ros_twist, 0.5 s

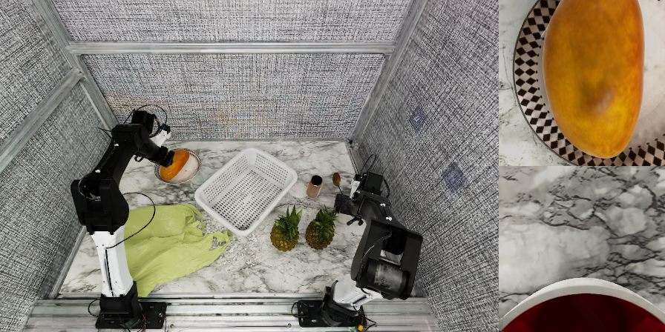R 333 -433 63, 46 -12 -88, -26 -97 0, 85. L 517 297 146, 39 -2 -92, -35 -93 -13, 92. Camera -125 -58 868, 64 0 -77, -1 -100 0

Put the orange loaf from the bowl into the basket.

right_twist: {linear: {x: 0.000, y: 0.028, z: 0.094}, angular: {x: 0.01, y: 0.01, z: -0.06}}
right_gripper: {position: 0.080}
left_twist: {linear: {x: -0.021, y: 0.000, z: -0.133}, angular: {x: 0.06, y: 0.13, z: 0.00}}
left_gripper: {position: 0.093}
